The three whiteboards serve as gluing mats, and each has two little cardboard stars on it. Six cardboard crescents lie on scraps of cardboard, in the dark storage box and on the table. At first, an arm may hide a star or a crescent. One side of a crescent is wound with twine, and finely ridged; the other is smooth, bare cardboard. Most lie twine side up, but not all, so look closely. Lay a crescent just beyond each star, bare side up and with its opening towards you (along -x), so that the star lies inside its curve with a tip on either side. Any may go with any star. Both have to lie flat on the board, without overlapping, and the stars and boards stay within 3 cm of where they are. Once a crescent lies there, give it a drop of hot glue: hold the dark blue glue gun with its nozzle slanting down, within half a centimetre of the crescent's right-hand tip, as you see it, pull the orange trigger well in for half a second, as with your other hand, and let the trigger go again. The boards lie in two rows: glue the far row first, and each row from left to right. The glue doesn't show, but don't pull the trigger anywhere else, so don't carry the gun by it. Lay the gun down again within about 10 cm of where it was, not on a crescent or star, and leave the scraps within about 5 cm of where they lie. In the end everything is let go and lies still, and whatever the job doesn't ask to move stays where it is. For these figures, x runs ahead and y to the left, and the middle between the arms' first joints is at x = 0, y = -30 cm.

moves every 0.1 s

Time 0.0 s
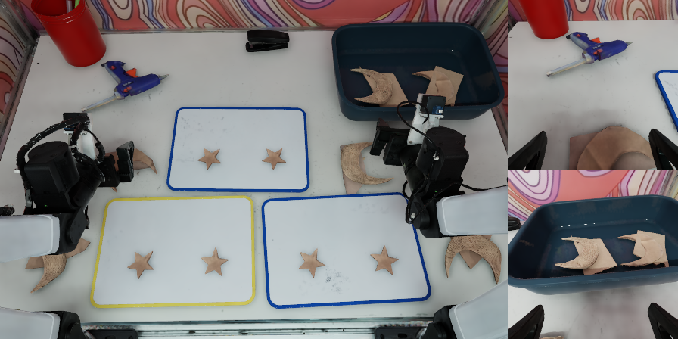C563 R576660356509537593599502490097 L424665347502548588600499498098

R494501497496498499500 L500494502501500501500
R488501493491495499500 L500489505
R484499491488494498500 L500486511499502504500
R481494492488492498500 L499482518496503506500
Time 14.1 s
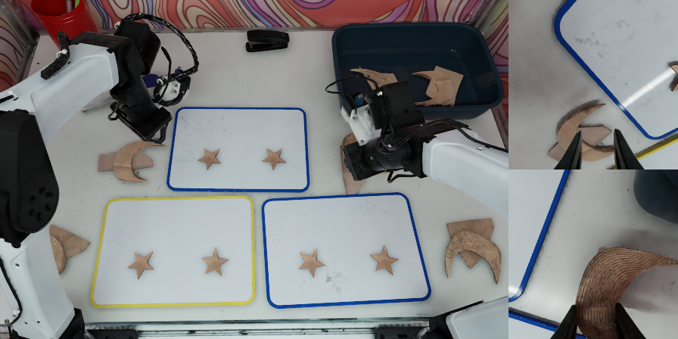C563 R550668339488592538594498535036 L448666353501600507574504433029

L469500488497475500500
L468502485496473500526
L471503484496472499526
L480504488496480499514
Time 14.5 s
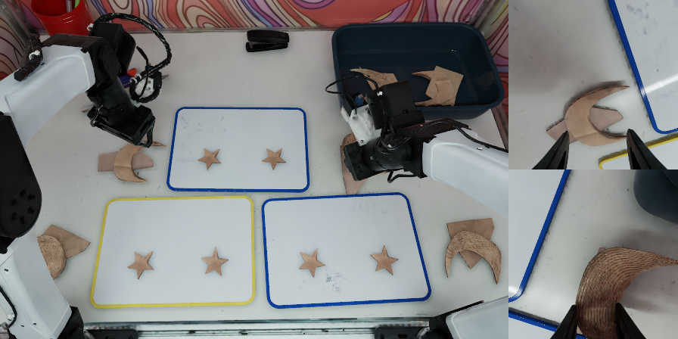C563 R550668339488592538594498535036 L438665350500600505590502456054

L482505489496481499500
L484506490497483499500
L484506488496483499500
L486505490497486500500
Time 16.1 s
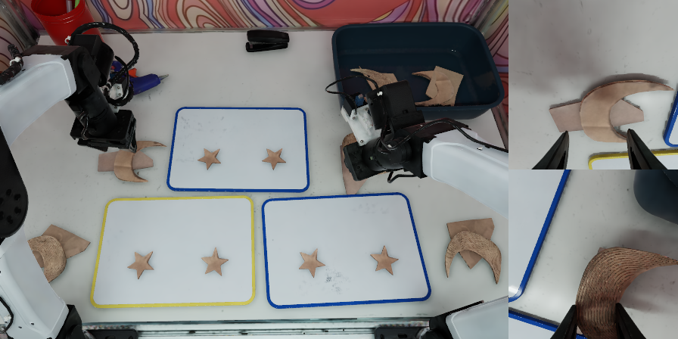C563 R550668339488592538594498535036 L430668346499600501600501491054

L498504498
L498503499
L499502499
L499502499
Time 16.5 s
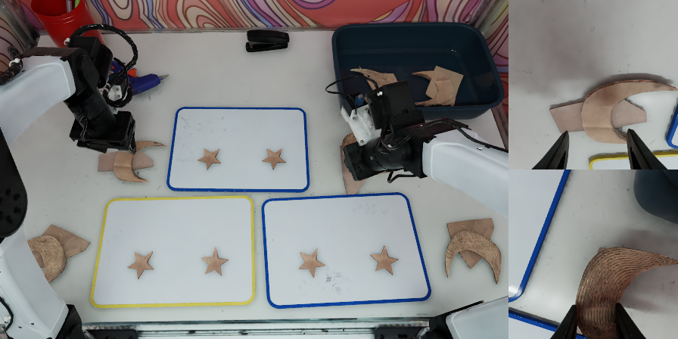C563 R550668339488592538594498535036 L429669346499600501600501491054

hold
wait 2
L500508500
L500513499
L500516499
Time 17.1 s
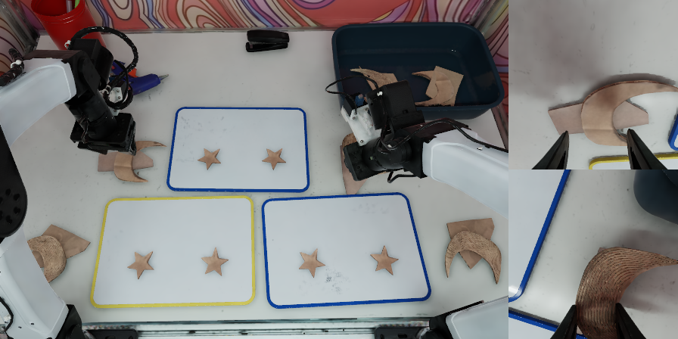C563 R550668339488592538594498535036 L429670346499600501600501491054

L500516500
L500515502
L500516502
L500514502
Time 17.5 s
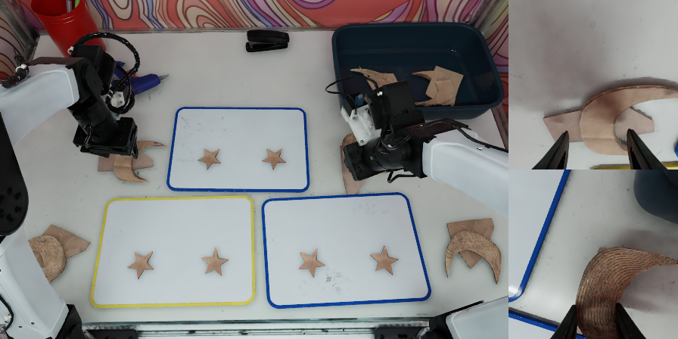C563 R550668339488592538594498535036 L429673346499600501600501491054

L500514501
L500514501
L500513500
L499511500
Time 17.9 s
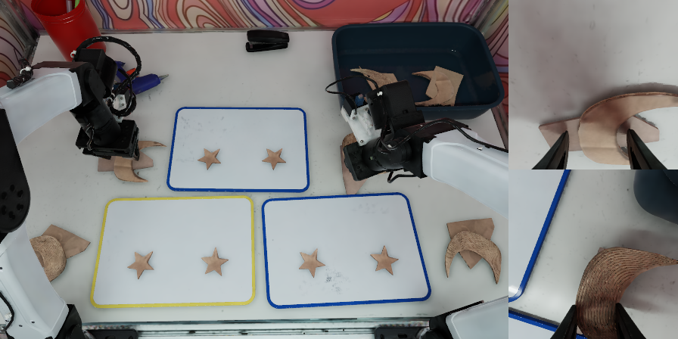C563 R550668339488592538594498535036 L429676346499600501600501491054

L499508500
L500507500
L500506499
L500506499
L501506498
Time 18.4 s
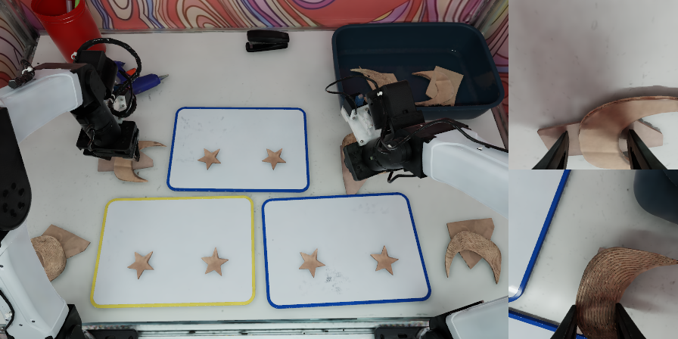C563 R550668339488592538594498535036 L429677346499600501600501492054

L500503499
L500503499
L500503499
L500503499
L501503499
L500503499
L500502499
L500502499
L500502499
L500502499
L500502499
L500502499499500500473
L500502499499500500473
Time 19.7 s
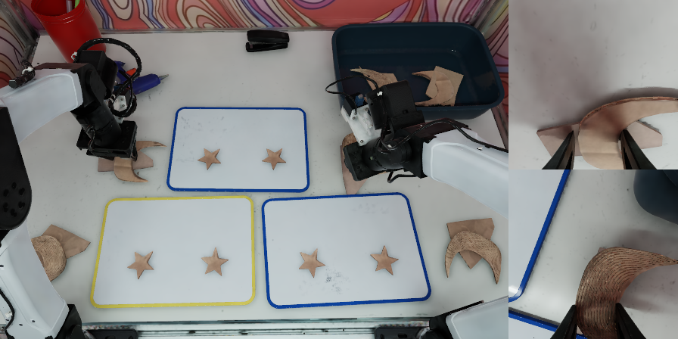C563 R550668339488592538594498535036 L429677346500600501600501491040

L500502499500500500485
L499500499500500500492
L499500499500500500492
L499500498499500500492
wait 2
L500493501502500500490
L500486504504500500490
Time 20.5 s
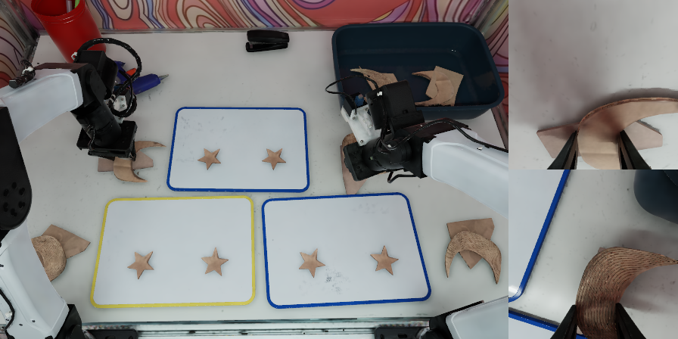C563 R550668339488592538594498535036 L429677346500600501600501491037

L500474507508500500490
L500462509512500499490
L506455510512505500490
L512449512511510500490
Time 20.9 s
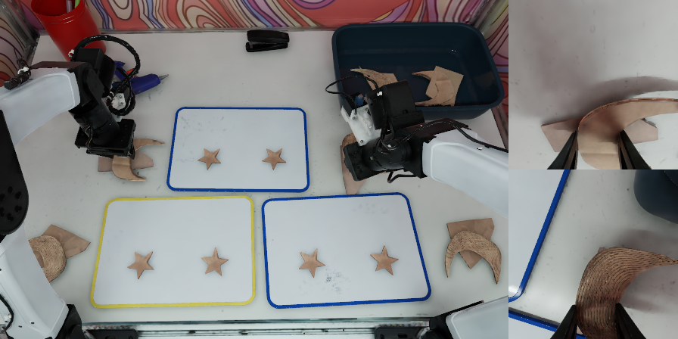C563 R550668339488592538594498535036 L429674347500600503599501490037

L521454513508516500490
L529460514507521501490
L534467513505524501490
L534475510503525501490
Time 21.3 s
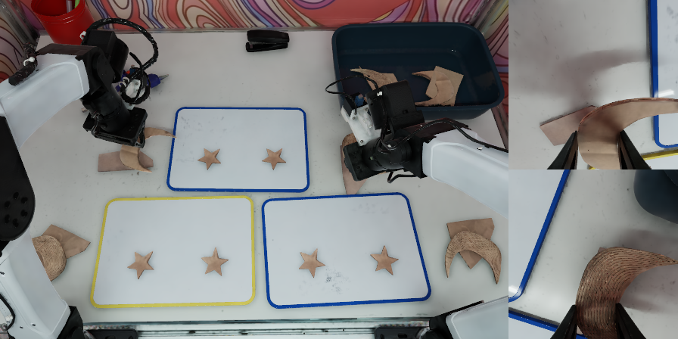C563 R550668339488592538594498535036 L437667350501600507596502471037

L532480510502525502490
L531483509502525502490
L531482509502526502490
L532481510502526501490
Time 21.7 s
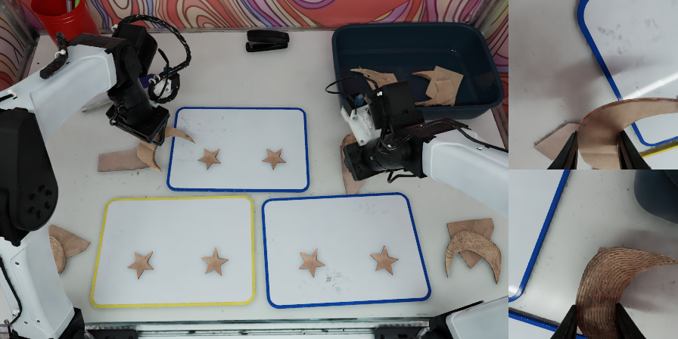C563 R550668339488592538594498535036 L447667352500600505585502447037

L532480510502526501490
L532481509502526501490
L532482508502526501490
L532483508502526501490
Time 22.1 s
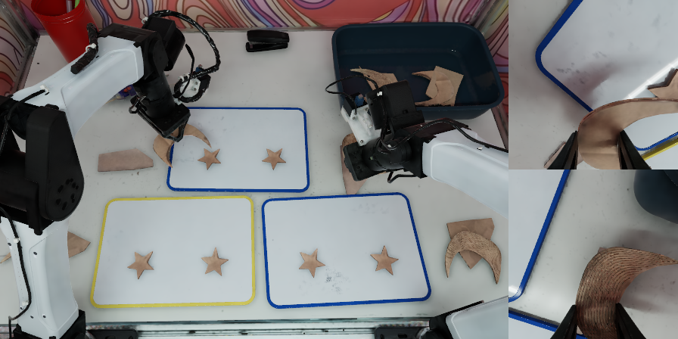C563 R550668339488592538594498535036 L457667356500600503569502427037

L532484508502526502490
L531485507502525502490
L522484504502518501490
L519486503501517501490
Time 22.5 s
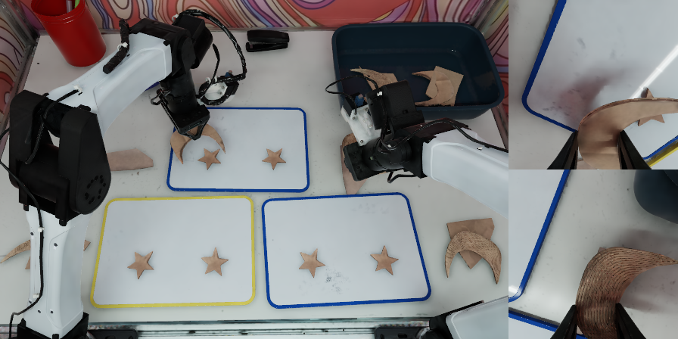C563 R550668339488592538594498535036 L466668358500600503552503414037

L517486504501516500490
L518487506502516500490
L514487503502512500490
L512488500502511500490
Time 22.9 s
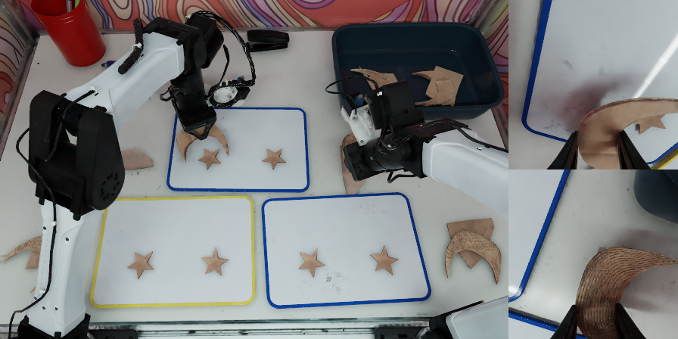C563 R550668339488592538594498535036 L470670359499600501539501408037

L510488501503510500490
L508489503503509499490
L509490504503509499490
L509490505504509499490
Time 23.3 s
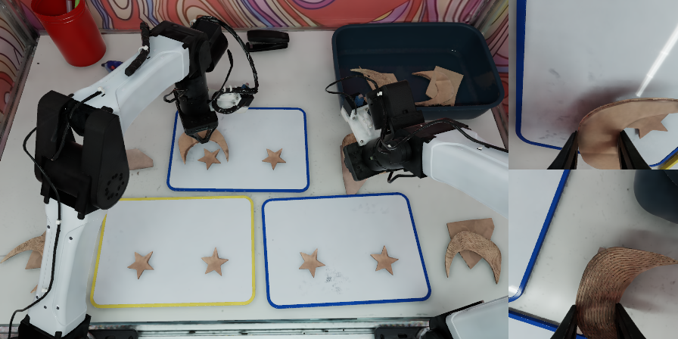C563 R550668339488592538594498535036 L470672358497600499531500405037

L511490506504509499490
L510487506505507498490
L509485506505505498490
L508483506505503498490
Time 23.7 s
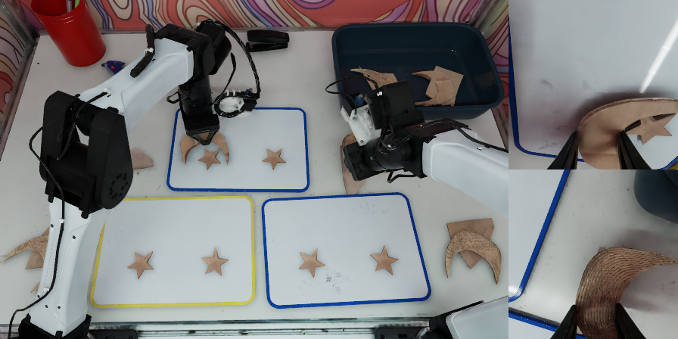C563 R550668339488592538594498535036 L471674358497600499525499403037

L507483505505502498490
L507483505505502498490
L507483505505501498490
L507483505505501498490
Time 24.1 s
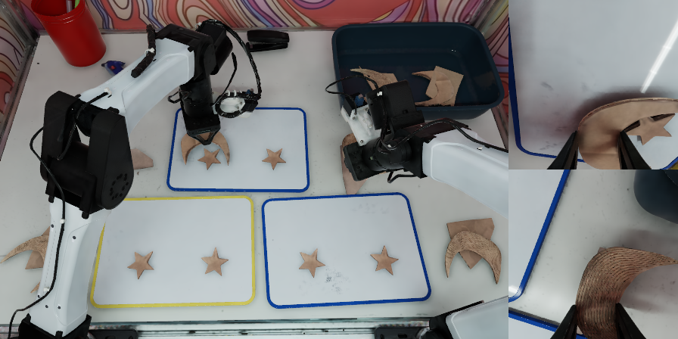C563 R550668339488592538594498535036 L472673358497600499524500403037

L505484505504501498490
L503486504503500498490
L501488503
L499491500
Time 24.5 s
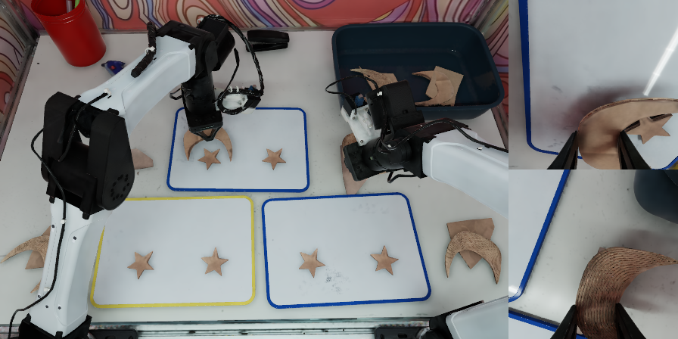C563 R550668339488592538594498535036 L473672360498600502524502403037

L499492499
L499494499
L499497498
L499501498
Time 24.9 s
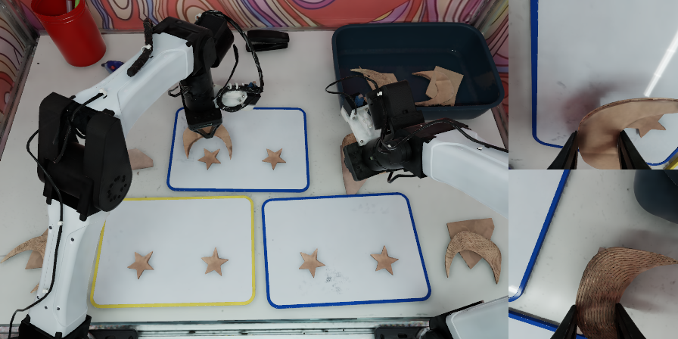C563 R550668339488592538594498535036 L473669360499600503524504403037

L499502499
L500502499
L500502499
L501502499
L501502500
L501502500
L500502500
L500502500
L501502500
L500507500501500500490
L500511500
L498514501501499500490
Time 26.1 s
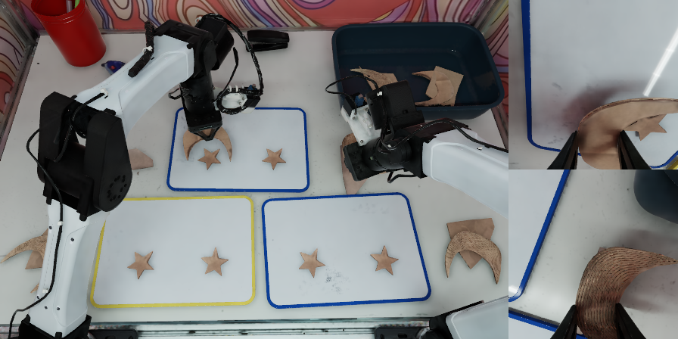C563 R550668339488592538594498535036 L473671359499600502524502403037

L499509502
L500508503
L500509503
L499511501
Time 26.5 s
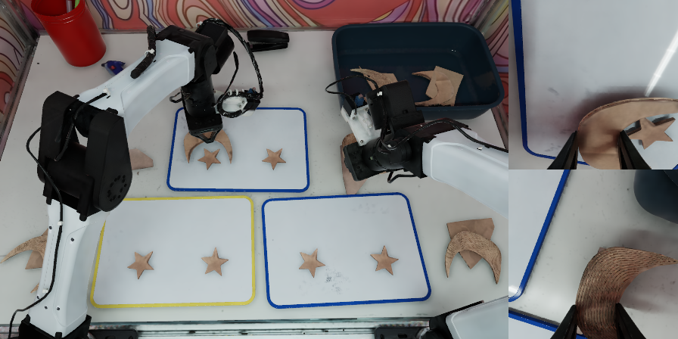C563 R550668339488592538594498535036 L473673359499600503524503403037

L500508501
L500508501
L500508501
L499508501
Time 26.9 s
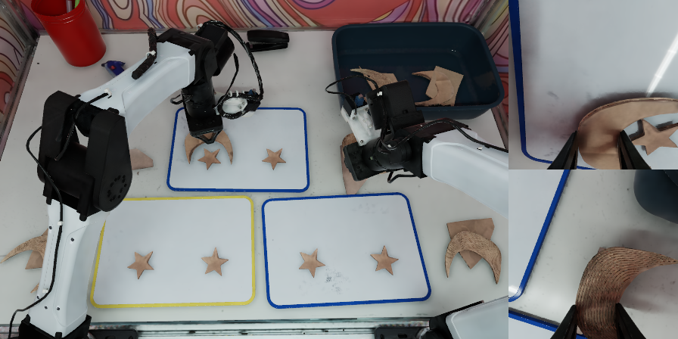C563 R550668339488592538594498535036 L473674359499600504524504403037

L499507500
L499505500
L499505499
L498506499
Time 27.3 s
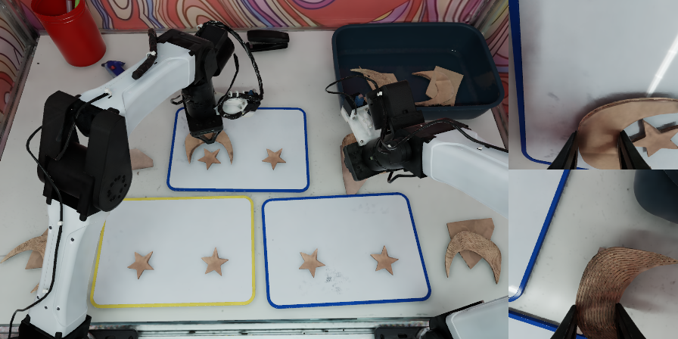C563 R550668339488592538594498535036 L474675360500600504524504403037

L498506499
L499504500
hold
hold
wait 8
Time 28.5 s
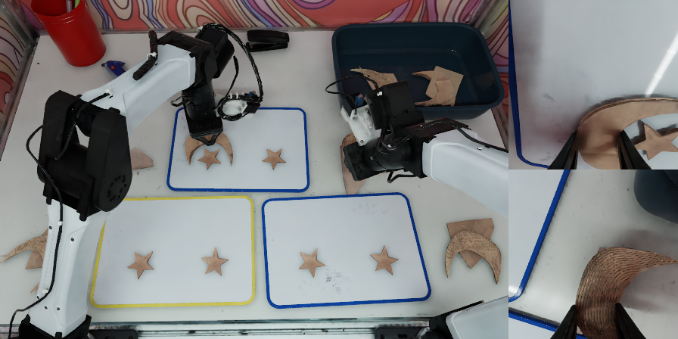C563 R550668339488592538594498535036 L473676359499600503524503403037

L499501500501500501514
L499501500501500501508
L499500500500500500505
L499500498
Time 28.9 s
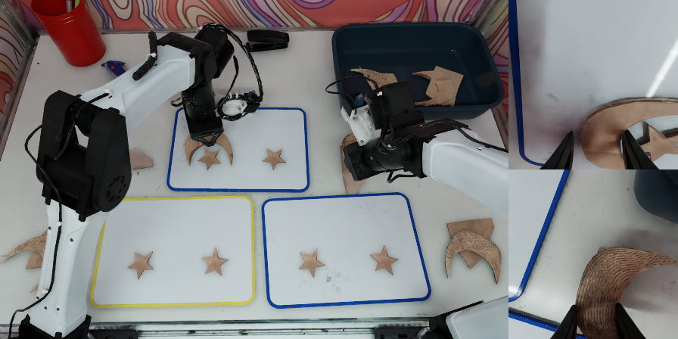C563 R550668339488592538594498535036 L473676360499600505525505403045

hold
L501500498
hold
hold
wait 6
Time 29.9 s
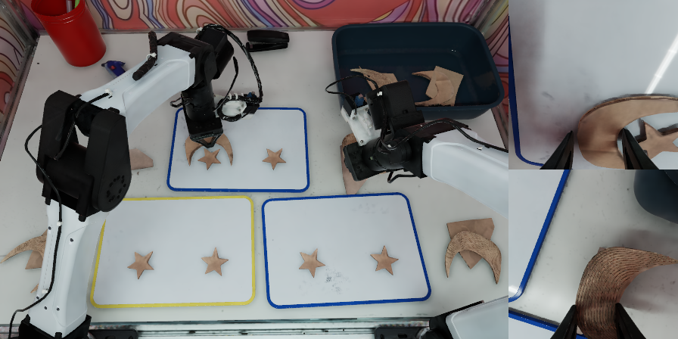C563 R550668339488592538594498535036 L473676359499600503525503403045

L502500502
L502500503
L502500503
L501500503
L501500503
L501501503
L501501502
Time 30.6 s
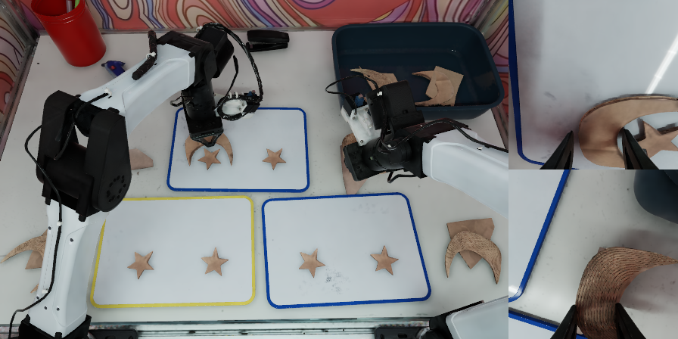C563 R550668339488592538594498535036 L473675359499600504525504403045

L500502501
L500502501
R493495501498502506490 L501495502502500500500
R486490501495503512490 L502488503504500499500
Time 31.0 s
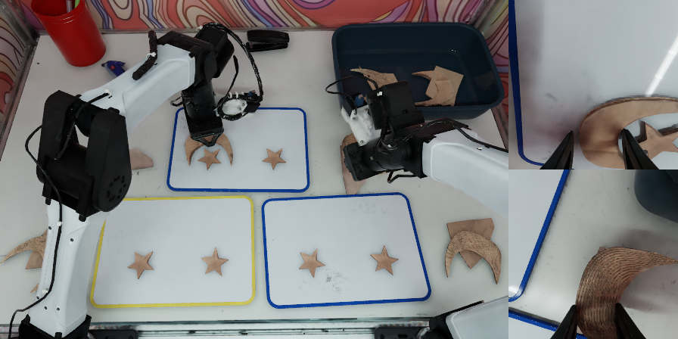C563 R550668339488592538594498535036 L473676359499600504524504403045

R480484502493504517490 L502476505506500498500
R476479505492504520490 L502464506509500496500
R474478505491504522490 L501459506510501493500
R473480502490504522490 L500455506512502489500
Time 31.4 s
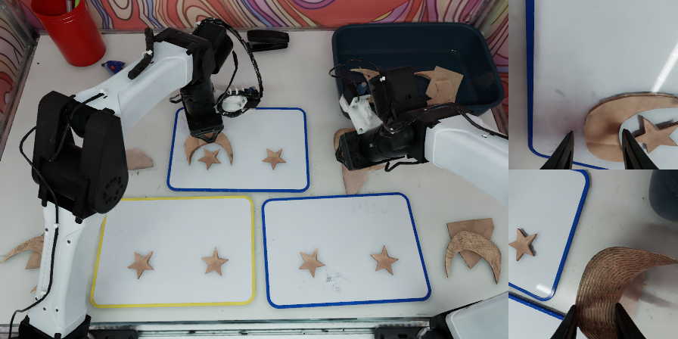C563 R545663340475591533594515531036 L474673360501600507524506403045

R473481500489504523490 L502459501513505484500
R473481499489505523490 L503466499514506481500
R473479500489505523490 L506471498515508479500
R472478501490504524490 L512471500517509477500
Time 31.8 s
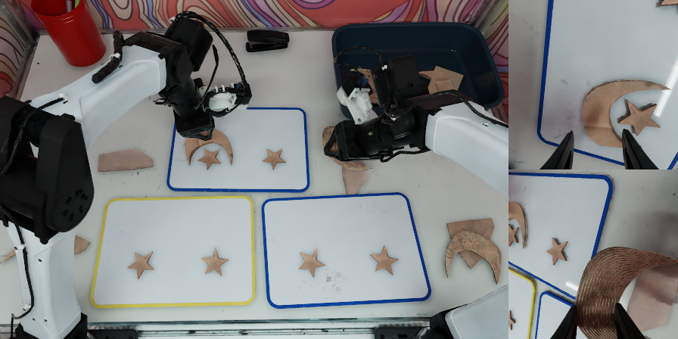C563 R538660340458587525590536523036 L473666358516598514521511403045

R472476502490504524490 L516469501518510475507
R472476502490504524490 L518467502519510474507
R472475503490504524490 L518466502520510474508
R472474503490504524490 L518466501520510474505
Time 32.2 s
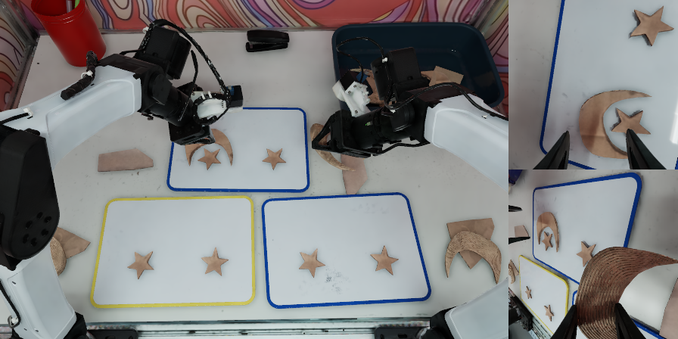C563 R530655340441578519581558512036 L476662355540588524516519403054

R471473505491504524490 L518466500520510473507
R470472506492504525490 L517465500520510473500
R470471508493504525490 L517464499520510473506
R470470508493504525490 L517462498521510473500
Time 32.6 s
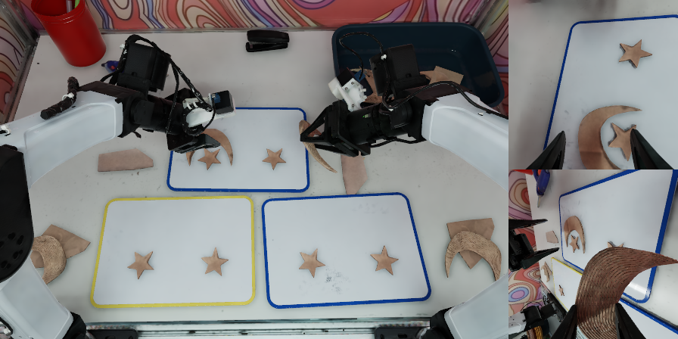C563 R525651341429568516569572502036 L479659352559576529514525404061

R470471507493504525490 L518461497521510473506
R469473505493503525490 L518461496521510473500
R468476503492502525490 L517460496521510473500
R469477502492502525490 L517459496521510473500
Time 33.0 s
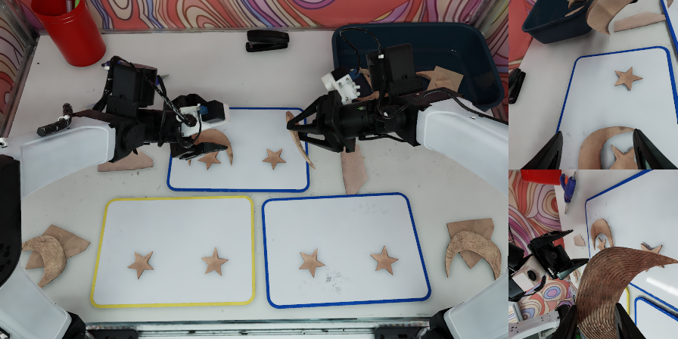C563 R517645343416551516550586490036 L483656350578554532513535407067

R469477502492502525490 L517458495521510473500
R470476502493503525490 L517458495521510473500
R477478503497501519490 L512464497517507479500
R479478504498501518490 L512470497515507481500
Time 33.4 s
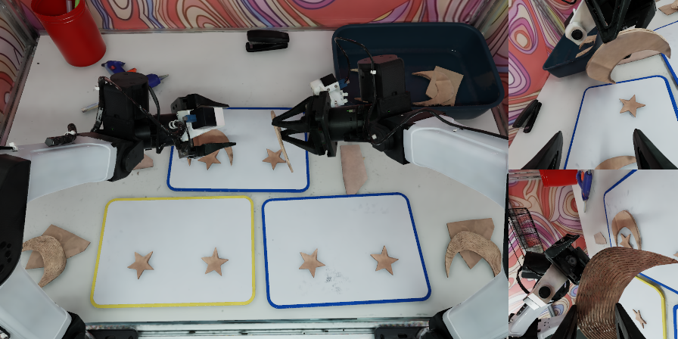C563 R510642343408536517533592479036 L488649348590531531515546412067

R480479504499501517490 L511477496513507483500
R480482502498501516490 L511482494511507484500
R484485501500500513490 L508484493509505488500
R487486501501500511490 L507483495508504489500
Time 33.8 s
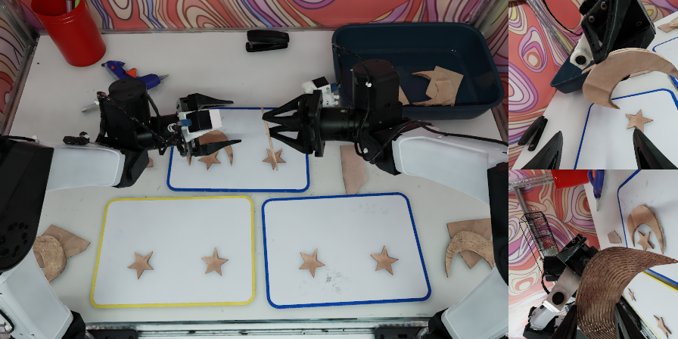C563 R505641343405526518521594474036 L490647349594517529517550415067

R489487500502500511490 L506483496508503489500
R488490498501500511490 L506488496507504489500
R487492498501499511490 L507491495507504489500
R487492498501500511490 L507489494507504489500
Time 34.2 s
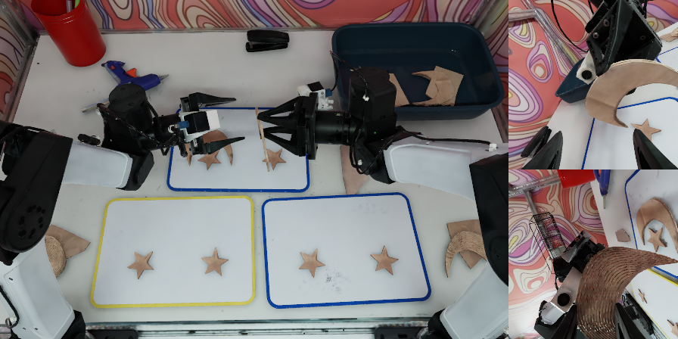C563 R503641343404520519514595470036 L492646349596508527519552417067

R490490500503500509490 L506487494507503491500
R493488499504500507490 L504486494506502494500
R496488501505500505490 L502486495505501496500
R497490501505500503490 L501489495503501497500
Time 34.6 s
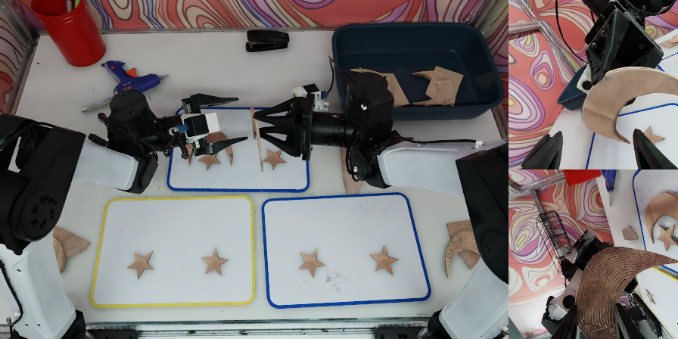C563 R501640343403514519508595469036 L493645349597502525520555419067

R497493500504500502490 L501491496502500497500
R497494500504500502490 L500493496
R498495500503500501490 L500495497
R499497500 L499498497
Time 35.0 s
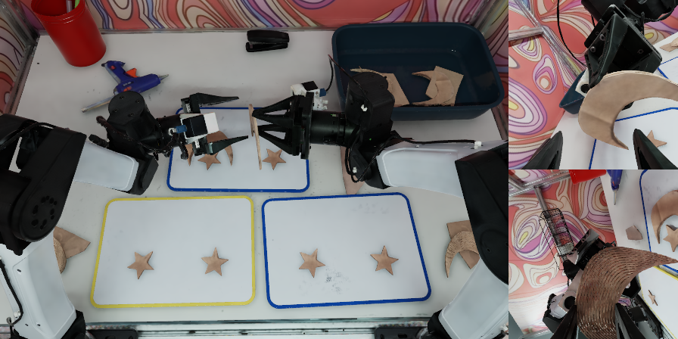C563 R500638343403512519506596472036 L493643348597499524520556419067

L499499499
hold
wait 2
L501498503500504501500
L503497505500509502500
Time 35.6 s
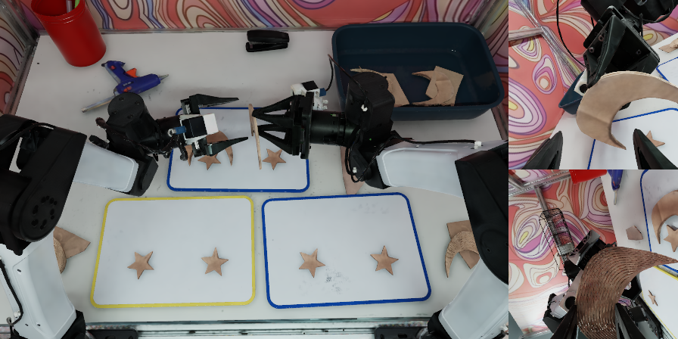C563 R500638343403512519506596472036 L493643348597499524520555419067

L506497505500509502500
L509499504500507502500
L506506501498504502500
L505509502497502502500
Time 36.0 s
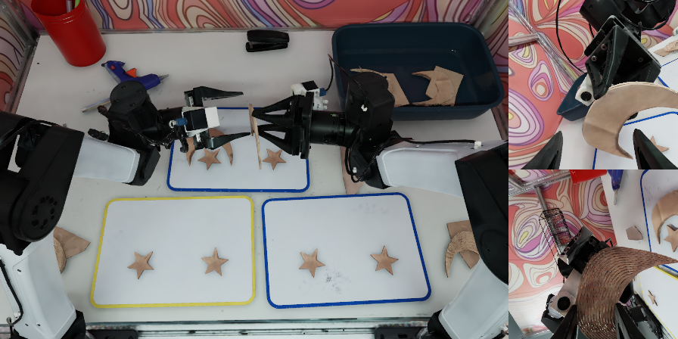C563 R500638343403512519506596472036 L495641349598499518515556419067

L508507503
L510506504
L511505505
L508505506
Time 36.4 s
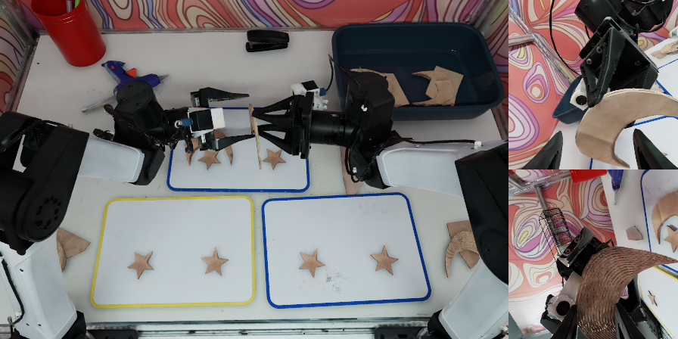C563 R500638343403512519507596473036 L498641348599500515513556418067

L505505507
L502505507
L502505507
L501505507
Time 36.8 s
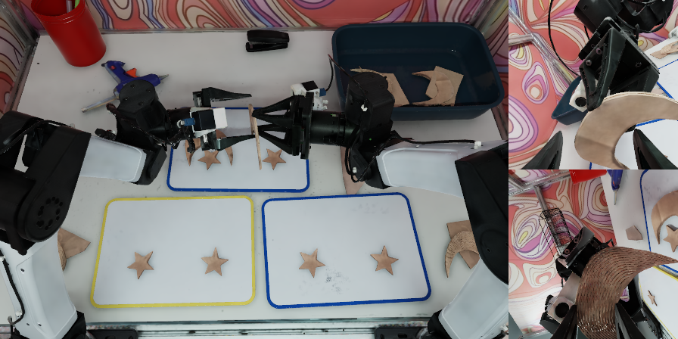C563 R500638343403512519507596472036 L499641348599500515513555418067

L501505506
L501505505
L500503503
L500501502
